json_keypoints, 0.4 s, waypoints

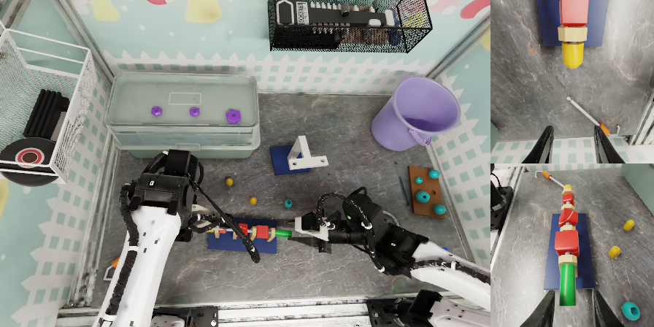R 213 5 107, 12 82 -55, 99 -13 2, 36. L 235 290 138, 0 8 -100, -100 9 1, 36. Camera 127 179 750, 40 -8 -91, -4 -100 7
{"right": {"points": [199.5, -93.7, 173.6, 186.0, 8.8, 106.7, 241.0, 1.6, 107.7]}, "left": {"points": [235.3, 280.0, 257.8, 207.2, 292.3, 138.5, 263.0, 287.0, 138.0]}}

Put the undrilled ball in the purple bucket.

{"right": {"points": [158.7, -158.3, 189.6, 185.4, -61.1, 118.7, 231.8, -92.3, 115.6]}, "left": {"points": [235.3, 280.0, 257.6, 207.2, 292.3, 138.2, 263.3, 286.9, 137.8]}}
